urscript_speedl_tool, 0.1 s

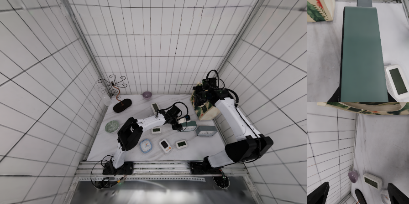R 319 501 487, -4 72 69, 10 69 -72, 93. L 223 677 322, 69 72 -1, 2 -4 -100, 42. Camera 800, 0 76 65, 100 0 0

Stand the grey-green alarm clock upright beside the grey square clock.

speedl(in_tool([0.000, 0.000, 0.000, 0.00, 0.00, 0.00]), a=5) # right
rq_move(0) # right
speedl(in_tool([-0.005, -0.003, 0.007, 0.03, 0.03, 0.01]), a=5) # left
rq_move(255) # left
